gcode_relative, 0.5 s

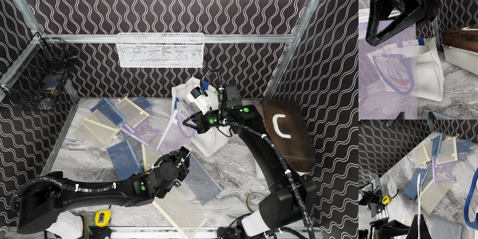R 326 -84 305, 25 82 -52, 75 -50 -42, 2. L 253 -75 206, 85 -46 -26, -52 -83 -23, 33. Camera -129 -55 885, 63 0 -78, 0 -100 0

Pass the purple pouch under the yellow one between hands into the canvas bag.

T1 G91 G1 X6.7 Y-3.7 Z64.1 A-2.9 B-9.2 C-5.6 S0.0
T2 G91 G1 X-16.8 Y48.8 Z-0.6 A-2.8 B3.8 C7.8 S39.7
